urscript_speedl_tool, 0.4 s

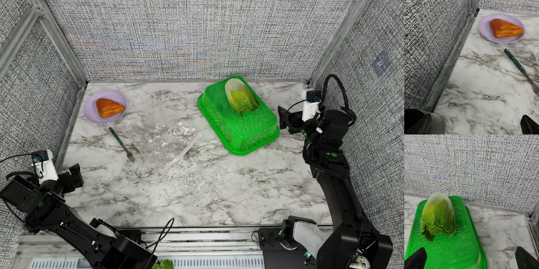R 321 619 490, -21 23 95, 97 -3 23, 91. L -445 722 295, -23 55 80, 96 1 28, 91. Camera 894, 2 85 52, 100 -2 0

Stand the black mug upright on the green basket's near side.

speedl(in_tool([0.089, 0.185, -0.094, -0.82, 0.00, 0.24]), a=5) # right
rq_move(0) # right
speedl(in_tool([-0.068, -0.210, -0.071, 0.51, 0.02, -0.33]), a=5) # left
rq_move(0) # left
